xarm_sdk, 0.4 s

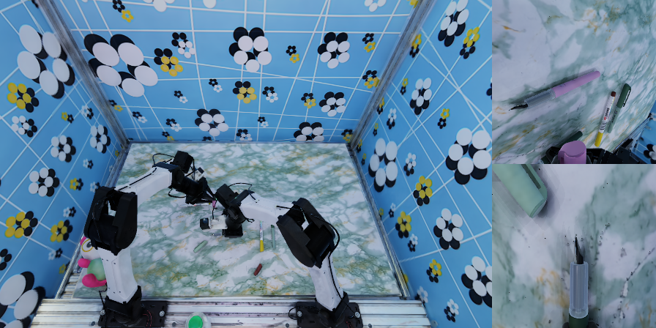R 266 28 14, -4 31 -95, 99 14 0, 10. L 372 85 85, -2 -69 -72, 16 -72 68, 17. Camera -100 -45 895, 62 0 -78, 1 -100 0
right.set_servo_cartesian([266.3, 28.0, 14.2, 179.8, -18.1, 97.9])
right.set_gripper_position(90)
left.set_servo_cartesian([371.6, 84.9, 85.4, 136.8, 7.2, 6.1])
left.set_gripper_position(146)

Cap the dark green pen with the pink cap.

right.set_servo_cartesian([261.5, 18.8, 53.1, 182.3, -17.9, 92.0])
right.set_gripper_position(0)
left.set_gripper_position(0)
